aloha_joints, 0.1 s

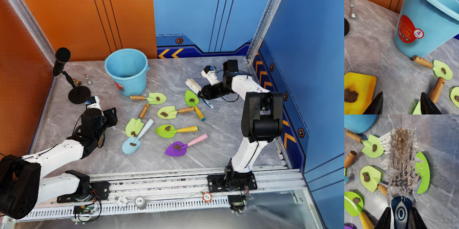R joints -3 102 69 -36 -36 -17, 394 -224 110, 34 57 -75, 46 -79 -40, 23. L joints -23 66 19 19 -12 -31, 322 208 111, 88 -13 -46, 5 -93 36, 47. Camera -188 -42 878, 53 -3 -85, -6 -100 0
[-0.400, 1.155, 0.330, 0.339, -0.218, -0.534, 0.51, -0.044, 1.773, 1.213, -0.625, -0.624, -0.303, 0.25]

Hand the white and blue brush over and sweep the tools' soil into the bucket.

[-0.543, 1.184, 0.344, 0.456, -0.311, -0.822, 0.50, -0.003, 1.777, 1.229, -0.537, -0.820, -0.039, 0.00]
